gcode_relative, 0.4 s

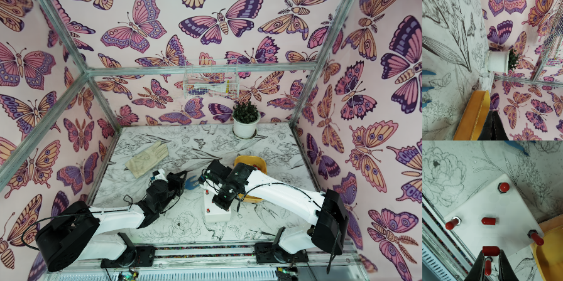R 165 -72 154, 12 19 -97, 85 -53 0, 17. L 297 83 153, 86 -46 -22, 20 -11 97, 0. Camera -134 -38 874, 65 0 -76, -2 -100 -2

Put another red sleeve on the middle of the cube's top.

T1 G91 G1 X-5.2 Y3.3 Z-7.2 A0.0 B-0.4 C-1.4 S13.8
